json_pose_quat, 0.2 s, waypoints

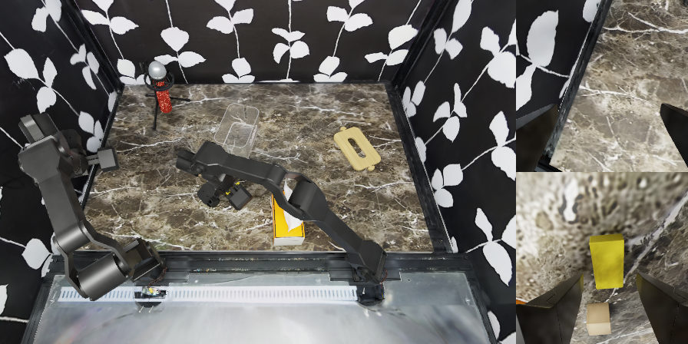R 247 81 42, 20 -19 -96, 75 66 3, 44. L 228 464 201, 41 28 -87, 34 -93 -14, 86. Camera -152 -13 859, 49 1 -87, 0 -100 -1
{"right": {"position": [0.247, 0.081, 0.042], "rotation": [0.134, 0.410, 0.901, -0.047], "gripper": 0.044}, "left": {"position": [0.228, 0.464, 0.201], "rotation": [0.111, -0.954, -0.154, -0.231], "gripper": 0.086}}

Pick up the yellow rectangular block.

{"right": {"position": [0.243, 0.083, 0.040], "rotation": [0.143, 0.371, 0.916, -0.058], "gripper": 0.045}, "left": {"position": [0.228, 0.465, 0.200], "rotation": [0.110, -0.954, -0.154, -0.231]}}
